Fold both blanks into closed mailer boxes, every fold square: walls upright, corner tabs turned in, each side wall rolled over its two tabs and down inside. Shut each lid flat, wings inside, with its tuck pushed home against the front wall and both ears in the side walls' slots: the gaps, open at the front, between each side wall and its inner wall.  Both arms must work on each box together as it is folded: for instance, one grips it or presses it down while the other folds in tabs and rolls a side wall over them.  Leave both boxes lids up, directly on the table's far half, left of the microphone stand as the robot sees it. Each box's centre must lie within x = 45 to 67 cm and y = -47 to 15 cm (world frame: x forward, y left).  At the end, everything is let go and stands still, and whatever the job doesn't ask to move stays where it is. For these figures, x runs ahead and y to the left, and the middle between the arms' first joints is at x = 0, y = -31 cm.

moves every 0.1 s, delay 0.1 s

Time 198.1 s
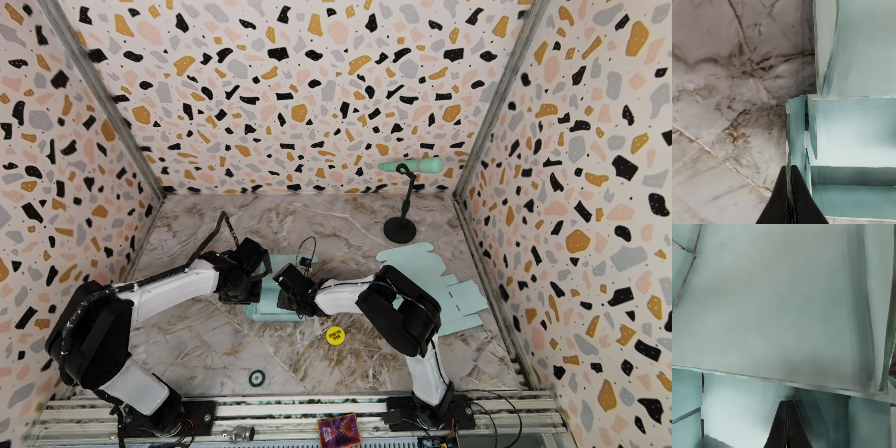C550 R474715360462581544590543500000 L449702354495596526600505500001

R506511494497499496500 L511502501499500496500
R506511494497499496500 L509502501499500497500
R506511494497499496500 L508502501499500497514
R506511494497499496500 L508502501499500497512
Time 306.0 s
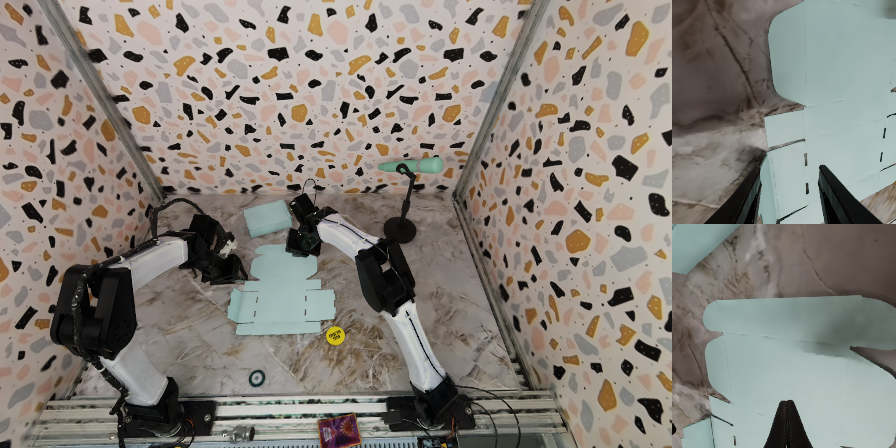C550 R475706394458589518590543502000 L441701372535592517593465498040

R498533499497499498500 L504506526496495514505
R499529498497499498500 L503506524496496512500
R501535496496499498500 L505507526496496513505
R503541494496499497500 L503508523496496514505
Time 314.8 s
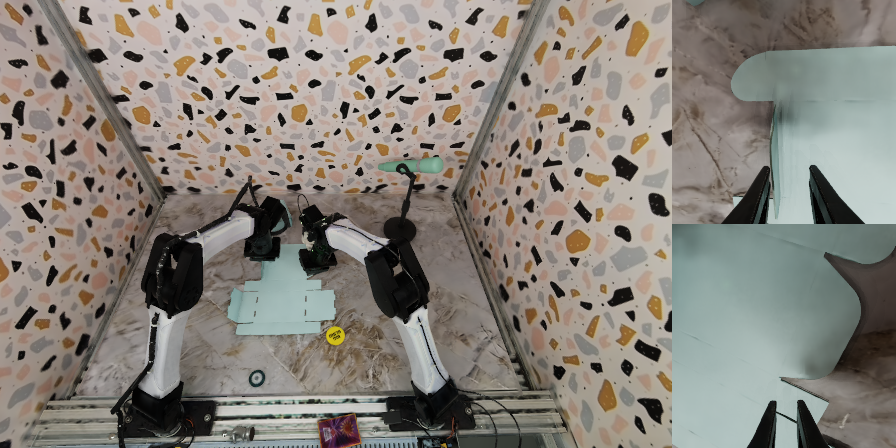C550 R491707376472596504589525539016 L454708389491598516600509503021

R529451484515476494505 L490513495497499507490
R529452483514476494507 L491513495496499507485
R528453483514476493500 L491514495496499507490
R524456481514476493507 L493513495496499505500
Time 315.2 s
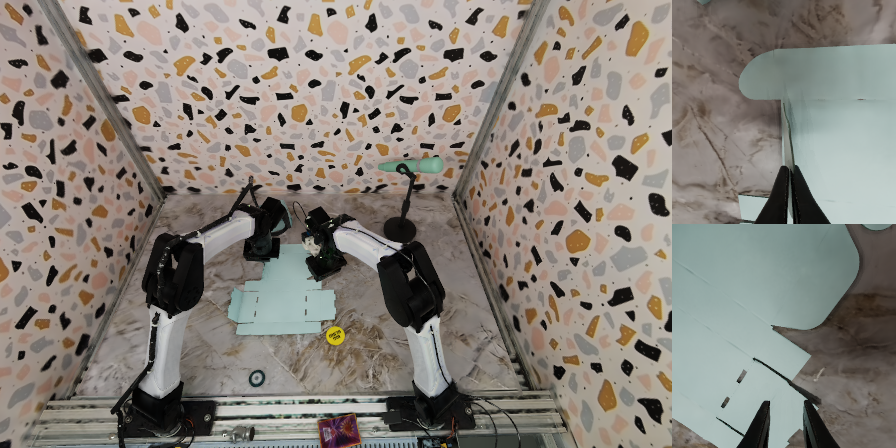C550 R499702369478598504578515561025 L453708390488598516599511504001

R520460478514476493505 L494513496497499504500
R507469474513476493500 L494512496497499504512
R494476472513475493500 L495512496497500503512
R483482471513475493500 L496511496497500502521
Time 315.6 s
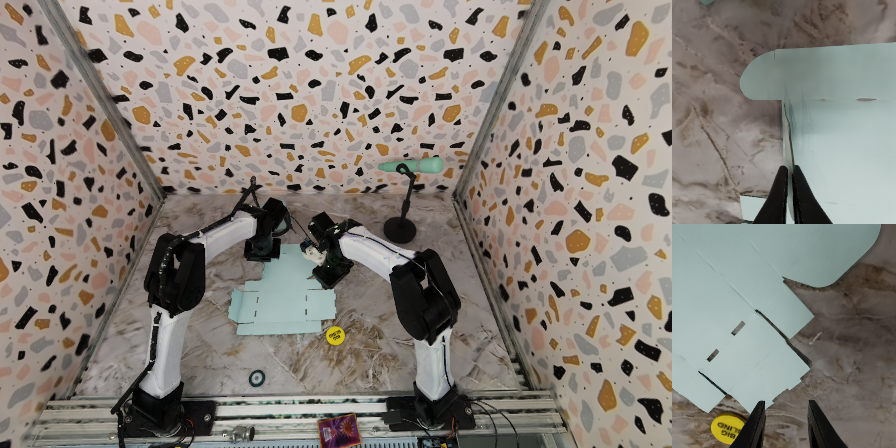C550 R503701360486599505562504579029 L452711389484598514599515504012

R478485473514476494500 L499499498499500500512
R485479487513484498500 L501488502503500498506
R485475490513486499505 L506474500503500497500
R484474490514486500505 L509460498502500497500
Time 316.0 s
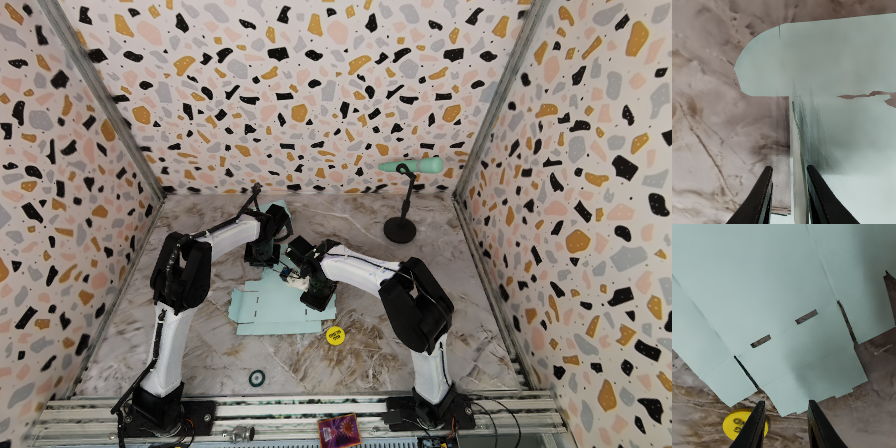C550 R496705349494600506541497591031 L451714388482598511598518504023

R486474492513488500500 L509457498502500497500
R482475484512485499500 L510451497504500494500
R479474482512483499500 L510452491504500491500
R477477478513481497500 L510460486503501486500
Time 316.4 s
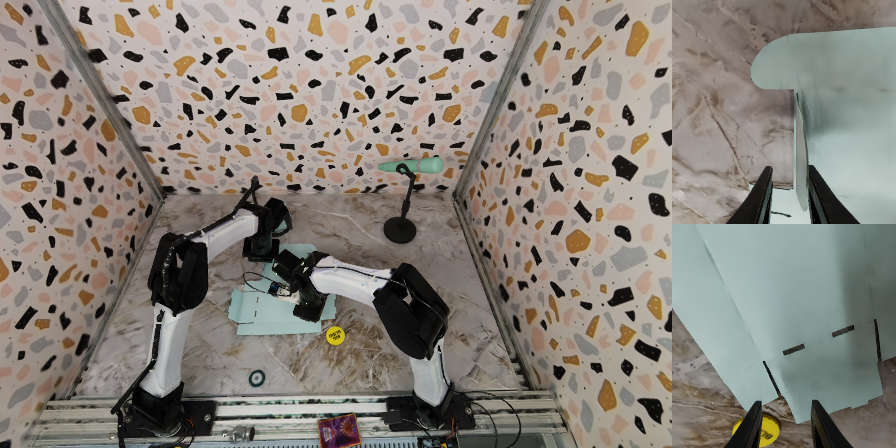C550 R492706343498599511526490596034 L451705387483598512599517505023

R475479474512479496505 L510468485502501482500
R477484477512480496506 L509480483501501479493
R480490482511481495500 L510488486502501477493
R489500498509488497500 L511490488503501476493
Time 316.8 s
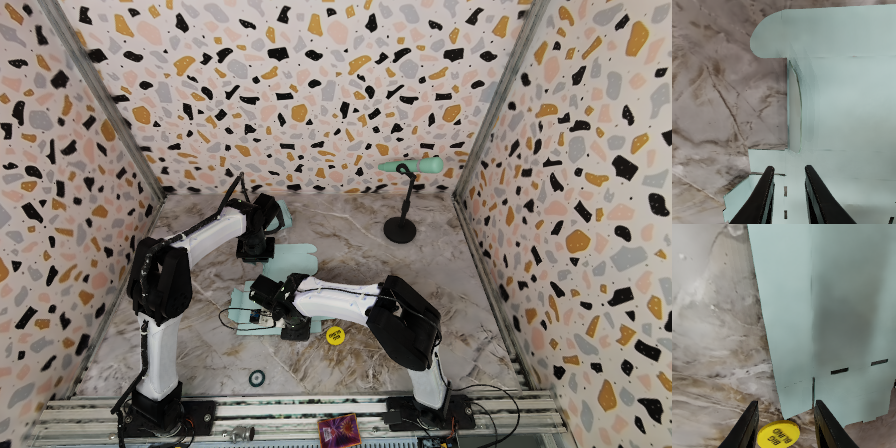C550 R484707331501598518501482598039 L451700380497600509600502506017

R495508512508494500500 L514488491505502475500
R498501516507498502500 L517485493506502474494
R499492516506500503500 L517484493507503474500
R495489514506501505500 L519490488508503476500
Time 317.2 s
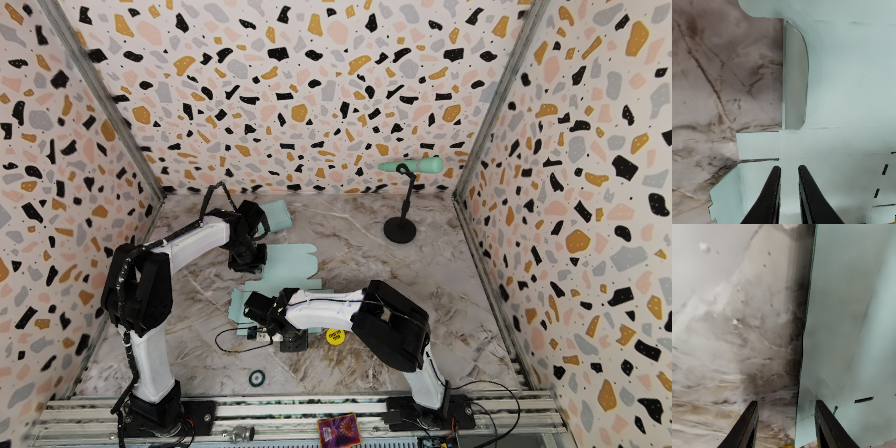C550 R484714331504598520493480598039 L451700373516598509598484509010

R496493512505501505500 L522497482509503479500
R498496510504501504500 L523501481509502480500
R498496510504501503500 L523501486510501481500
R498498510504502503500 L523502494511501481490
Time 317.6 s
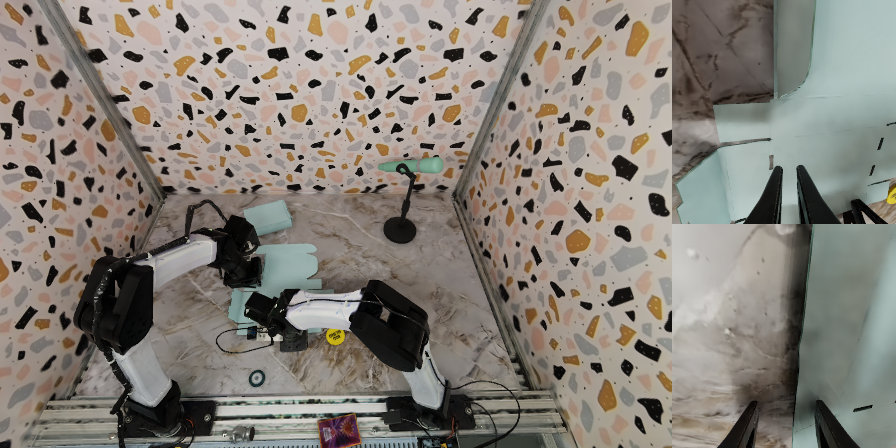C550 R483715331502598521493479597039 L452705363529595510595470509010

R498500510504502503500 L523504497511501482490
R498500510504502503500 L520505505510502485500
R498500510504502503500 L518504512509502488500
R498500510504502503500 L516502517509502490500
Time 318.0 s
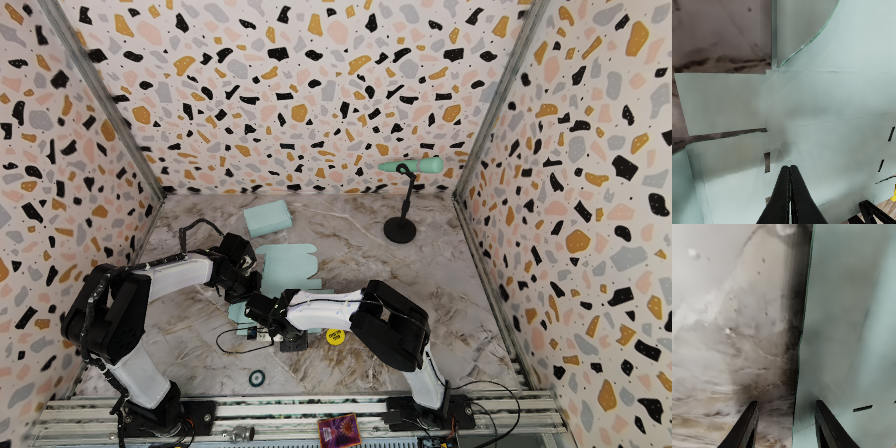C550 R483715331501598521493479597039 L454711359537592513592462509000

R498499510504502503500 L514502515508502492500
R498500510504502503500 L511507509505502494500
R498500510504502502500 L510506507503502494500
R498500510504502502500 L510503507503502495500
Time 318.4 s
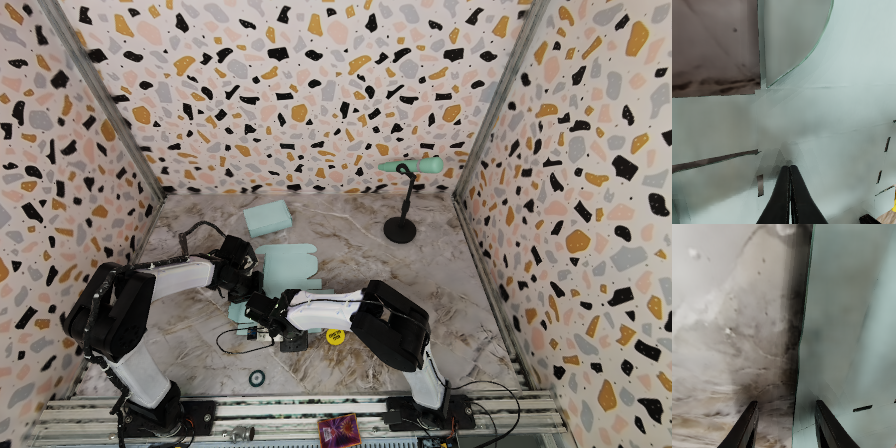C550 R483715331501598521493479597039 L456714361539590517591459507000

R498500510504502502500 L509503506503502495500
R498499510504502502500 L508504505503502495500
R498499510504502502500 L507507503502502495500
R498499510504502502500 L506509502502502496500
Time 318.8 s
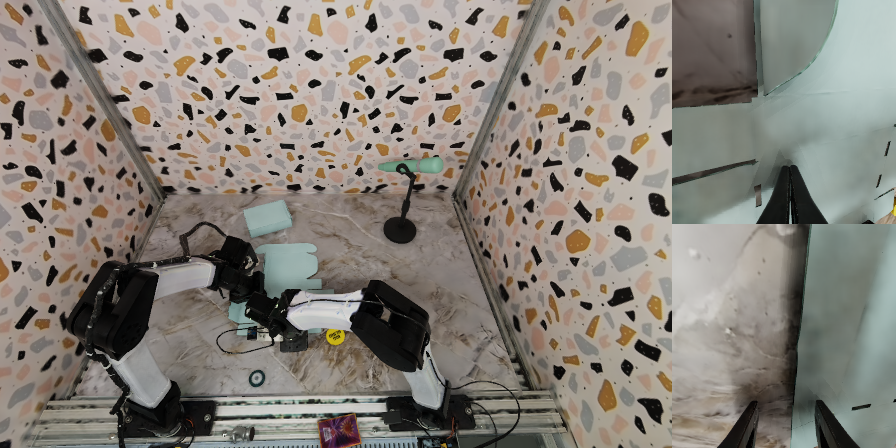C550 R483715331501598521493479597039 L456714362541589518590457506000

R498500510504502502500 L505509501501502497500
R498500510504502502500 L504509501501502498500
R498499510504502502500 L504509500
R498499510504502502500 L504509500
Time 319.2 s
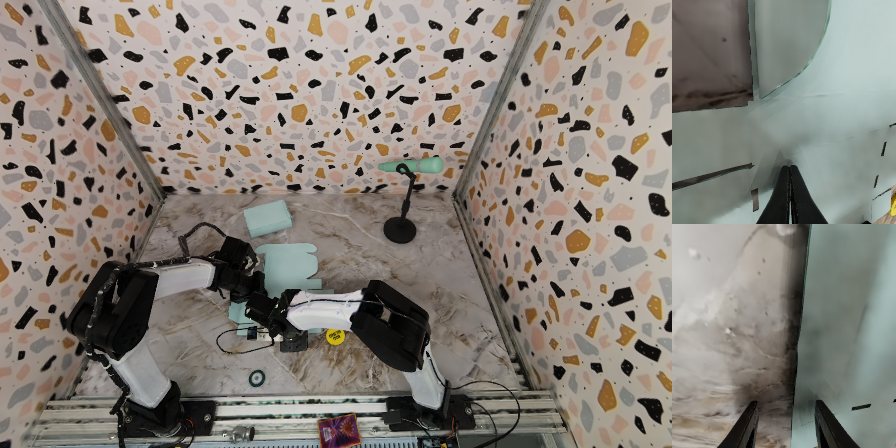C550 R483715331501598521493479597039 L457714363542589519590456506000

R498499510504502502500 L504509500
R498500510504502502500 L503509500
R498500510504502502500 L503509500
R498500510504502502500 L503509500
R498500510504502502500 L503509500
R498500510504502502500 L503509500
R498499510504502502500 L503509500
R498499510504502502500 L503509500
R498500510504502502500 L503509500
R499497512504502502500 L503509500
R500494515504502502500 L503509500
R500495518504501502500 L503509500
R500496521504502502500 L503509500
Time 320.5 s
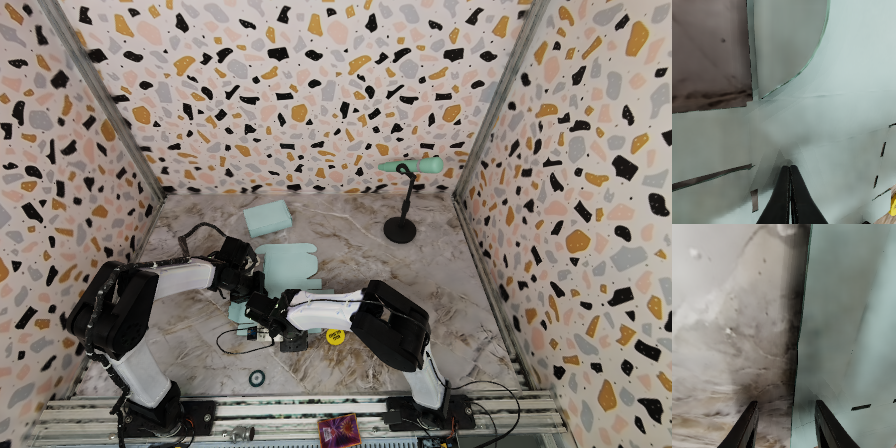C550 R483715331501598521492479597039 L457714363542589519590456506000

R499496524504502502500 L503509500
R499497526505503502500 L503509500
R499496525505503502500 L503509500
R500497523505503501500 L503509500
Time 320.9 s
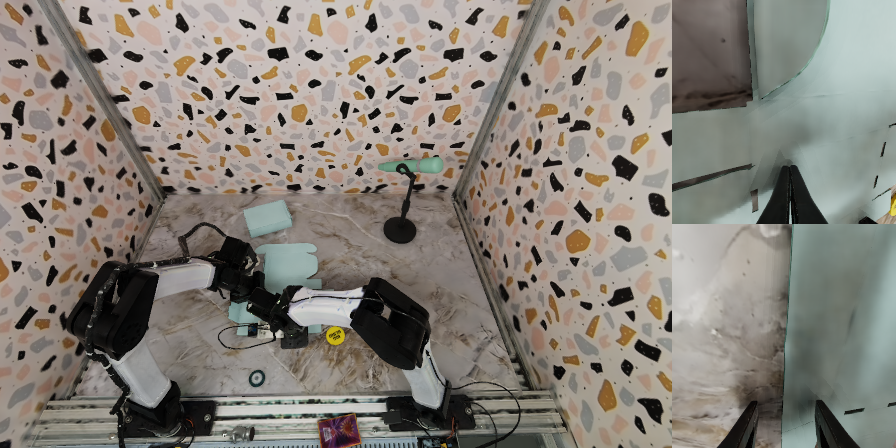C550 R483715333499598520492480598039 L457714363542589519590456506000

R500497520505503501500 L503509500
R501496518505503500500 L503509500
R501495517505503500500 L503509500
R501493517505503500500 L503509500
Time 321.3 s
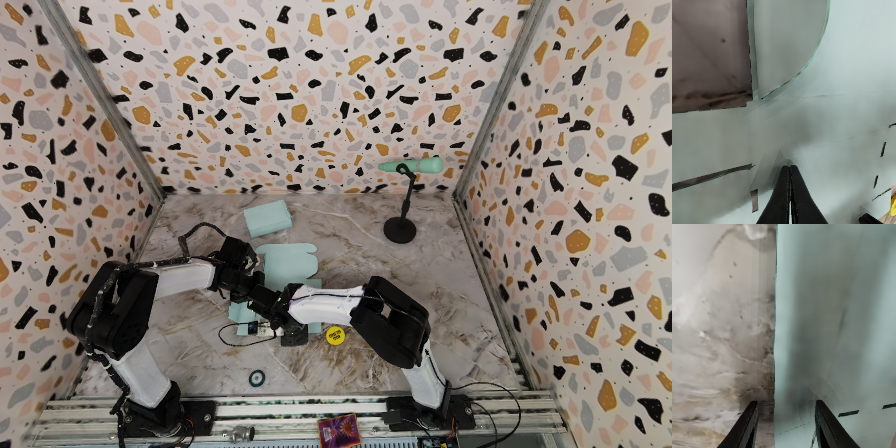C550 R483715334499598520492480598039 L457714363542589519590456506000

R501491517505503500500 L503509500
R502488517505503500500 L503509500
R501486517505503500500 L503509500
R502484517505503501500 L503509500
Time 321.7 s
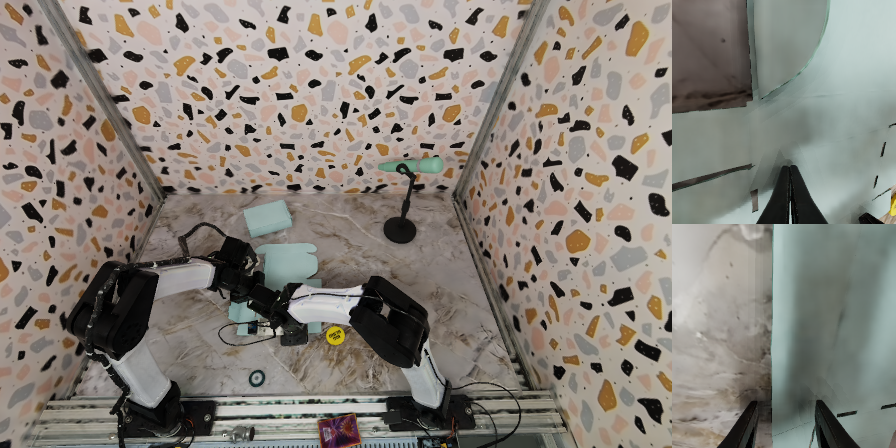C550 R483715335499598520492480598039 L457714363543589519590456506000

R501480518505503501500 L503509500
R501476519505503501500 L503509500
R501473519505502501494 L503509500
R500471519504502501494 L503509500
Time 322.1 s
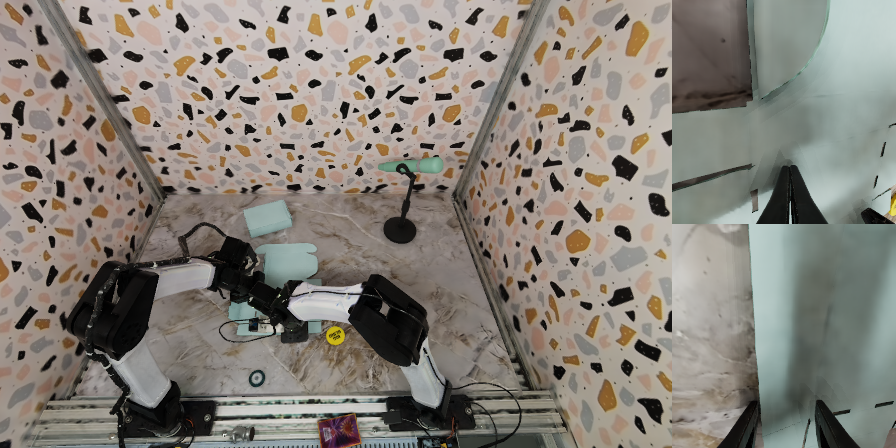C550 R483715337501598521493479598037 L457714363543588519589456506000

R498471516504501502500 L503509500
R496473514505501503500 L502509498
R496475512505501504500 L501509497
R495475512505501504500 L501509497
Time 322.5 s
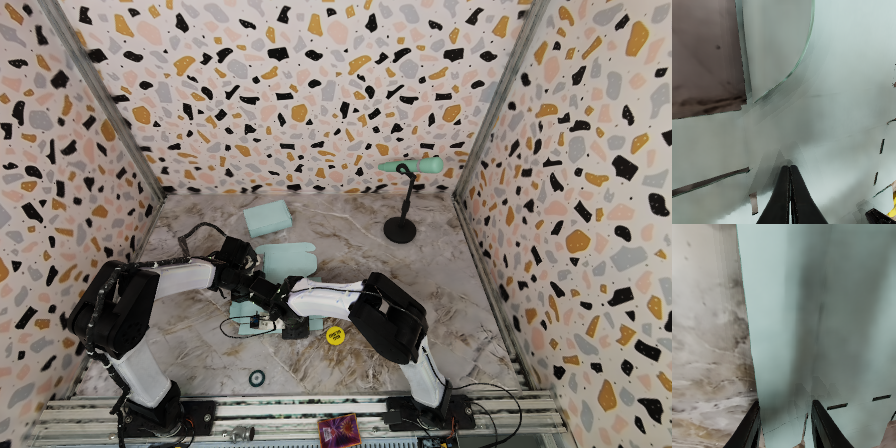C550 R484714338502598520492480598034 L457714363544588520589455505000

R495475512505502504500 L501509497
R495475512505502504500 L501509497
R496477511505502504500 L500509497
R496481510505501504500 L500509497
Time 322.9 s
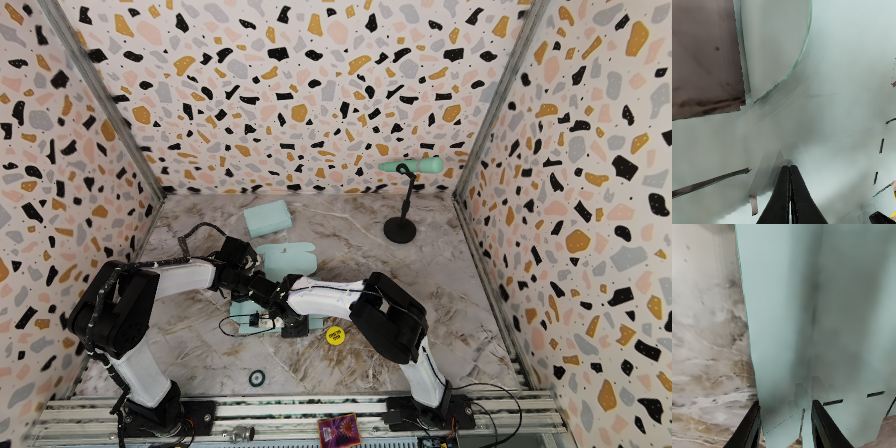C550 R484712339503598521493480598034 L458714364544588520589454505000

R497484508504501504500 L500509497
R497487506503501503500 L500509496
R497492502 L500509496
R498498499 L500509496
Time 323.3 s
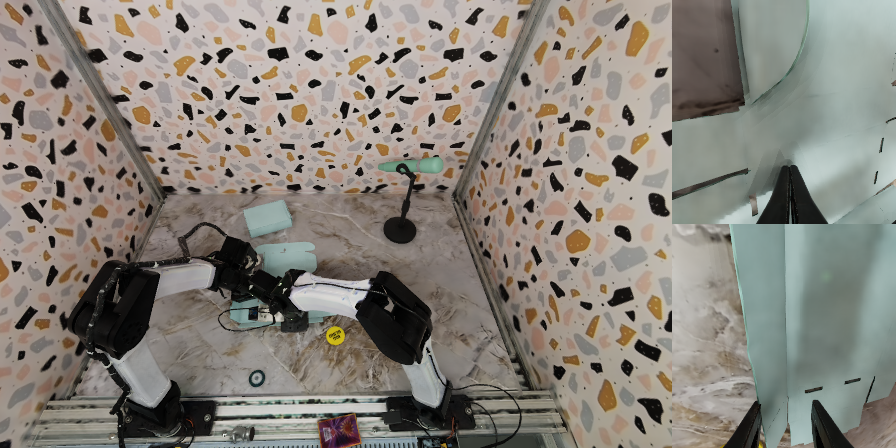C550 R483708342500597525495475597034 L458714364544588520589454505000

R500502496 L500509496
R500502496 L500509496
R500502496 L500509496
R500502496 L500509496
R500502496 L499509496
R500502497 L499509496
R501502497 L500509496
R501502498 L500509496
R501502498 L500509496
R503499496499498500500 L500509496
R505495494500496500500 L500509496
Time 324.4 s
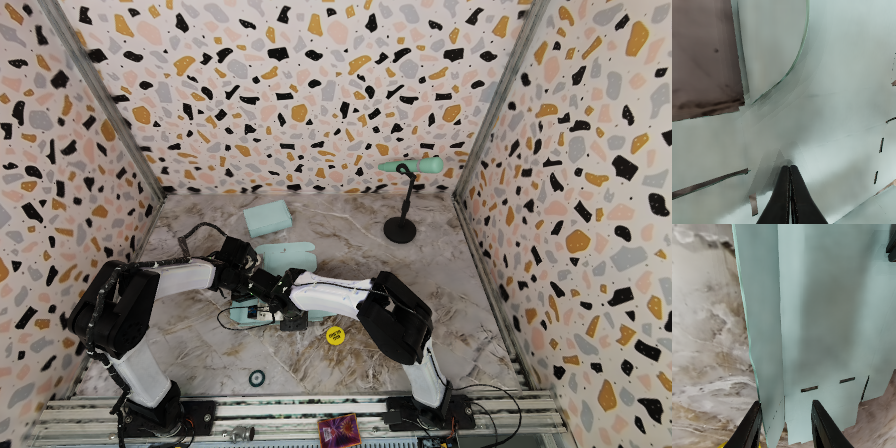C550 R483708342499597525495475597034 L458714364544588520589454505000

R506505496500496500500 L500509496
R505516499500497500500 L500509496
R502518500 L500509496
R499514501 L499509496
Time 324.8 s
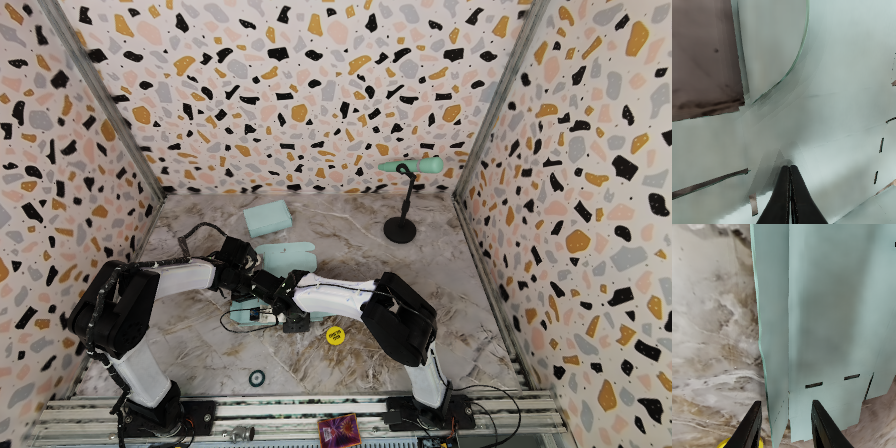C550 R485709341499597525493475597034 L458714364544588520589454505000

R498510503 L499509496
R499510505499498499500 L500509496
R500510506498498498500 L500509496
R501510508497499498500 L500509496
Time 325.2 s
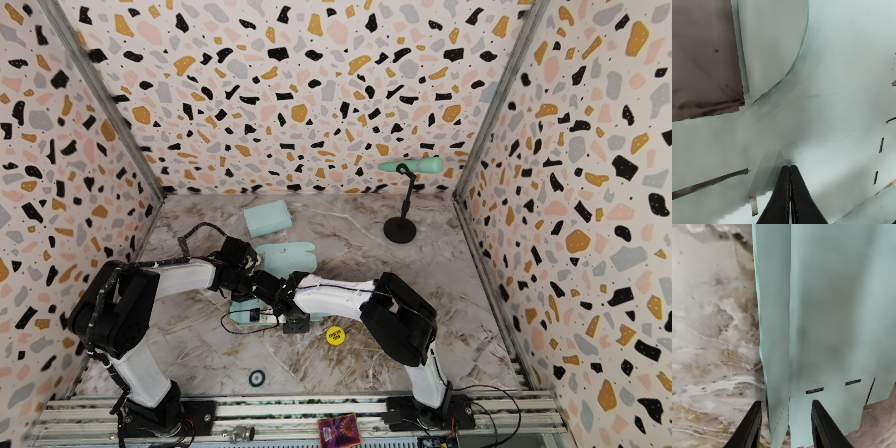C550 R484709341497597525492475597034 L458714364544588520589454505000

R501511510496499498488 L500509496
R502511510494500498488 L500509496
R503511507495499497494 L498495499
R503511505496499497500 L496480501
